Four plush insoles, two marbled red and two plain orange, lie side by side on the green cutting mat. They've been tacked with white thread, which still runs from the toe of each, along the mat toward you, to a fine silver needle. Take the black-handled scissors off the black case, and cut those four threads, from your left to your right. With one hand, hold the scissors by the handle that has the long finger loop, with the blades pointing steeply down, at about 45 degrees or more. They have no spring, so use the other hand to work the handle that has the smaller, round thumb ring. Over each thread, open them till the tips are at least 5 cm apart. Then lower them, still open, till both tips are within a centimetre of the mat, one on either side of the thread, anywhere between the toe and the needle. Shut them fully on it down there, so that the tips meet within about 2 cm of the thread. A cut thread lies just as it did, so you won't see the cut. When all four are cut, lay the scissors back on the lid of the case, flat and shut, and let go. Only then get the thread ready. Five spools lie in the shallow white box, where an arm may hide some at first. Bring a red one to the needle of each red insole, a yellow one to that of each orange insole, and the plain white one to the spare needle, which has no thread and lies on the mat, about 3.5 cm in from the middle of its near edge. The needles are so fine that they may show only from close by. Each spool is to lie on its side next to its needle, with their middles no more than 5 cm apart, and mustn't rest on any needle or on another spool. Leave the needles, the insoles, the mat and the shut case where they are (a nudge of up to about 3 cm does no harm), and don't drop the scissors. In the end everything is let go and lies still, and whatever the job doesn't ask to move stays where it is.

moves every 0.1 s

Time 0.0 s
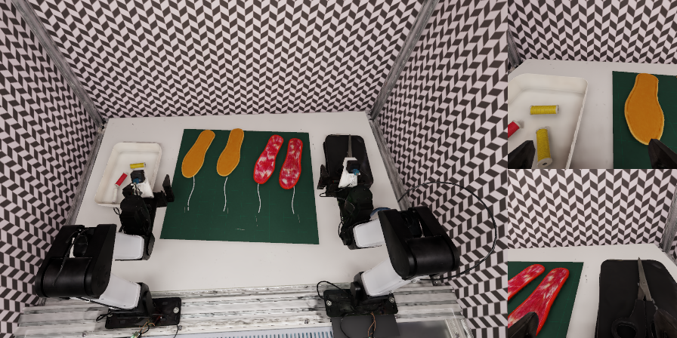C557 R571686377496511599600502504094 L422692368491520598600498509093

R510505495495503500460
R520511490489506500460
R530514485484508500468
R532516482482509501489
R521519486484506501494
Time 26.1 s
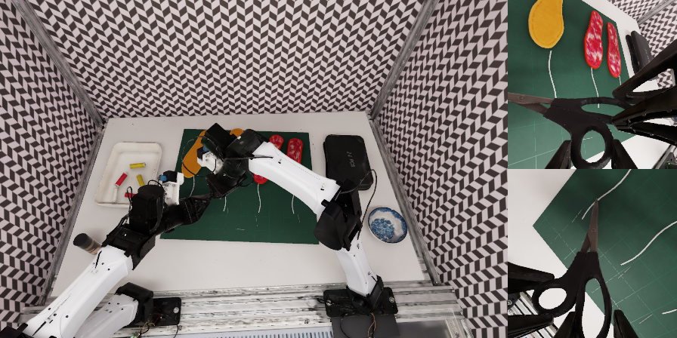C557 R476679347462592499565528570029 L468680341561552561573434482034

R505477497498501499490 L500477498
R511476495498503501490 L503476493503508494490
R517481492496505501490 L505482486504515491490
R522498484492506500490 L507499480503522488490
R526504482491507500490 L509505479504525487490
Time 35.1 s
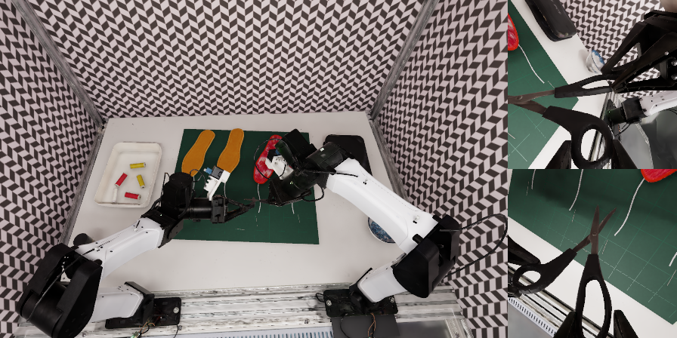C557 R519673338460591506584534542029 L498676334597522510524419447033

R524496496502497505490 L507497496509514484490
R517500497502497504490 L504501496508510487490
R512503498502497504490 L502504496506508490490
R510506499502498503490 L502506496505506492490
R506503499502498503490 L500502496505504494490
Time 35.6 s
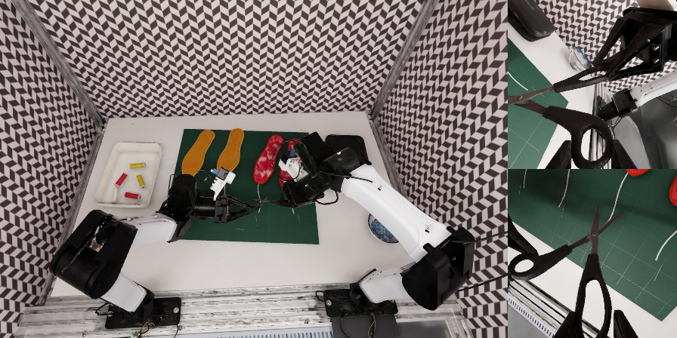C557 R526676338457590507584537541029 L501680334599510499508419442033

R502502499502497502490 L498501496505502495490
R501502498501497502490 L497501496504501496490
R501505498 L497503497503501497490
R501507497 L497505497503500498490
R501507497 L497505497503500498490
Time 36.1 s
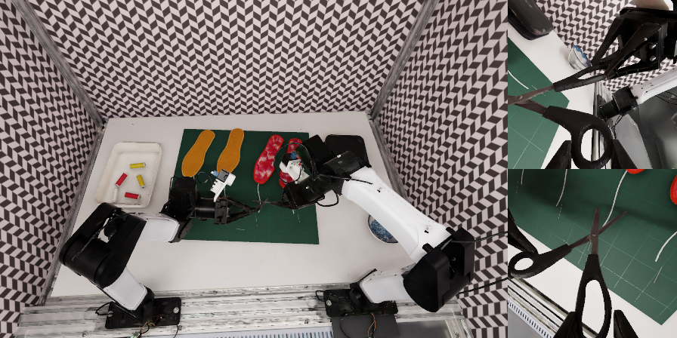C557 R526678338456590507583537541029 L501682334600509498506419441033

R501505497 L497503497503500498490
R501502498 L497500498503500498490
R501501498 L497499498503499498490
R501501498 L498499498503499498490
R501501498 L498499498503499498490
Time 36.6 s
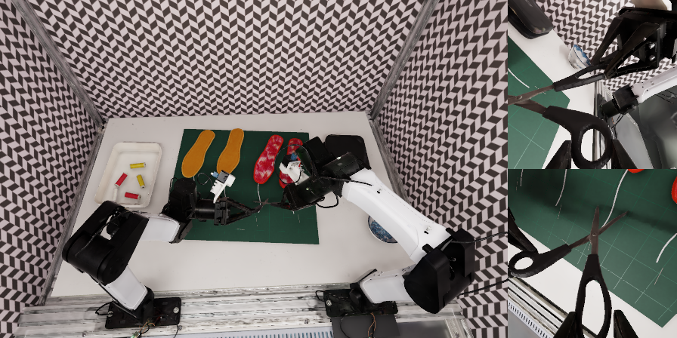C557 R526679338456589508583537542029 L501683334600508498505420441033

R501501498 L498499498503499498490
R501500498 L498498498503499498490
R501500498 L499498499
L500497500
L500498501
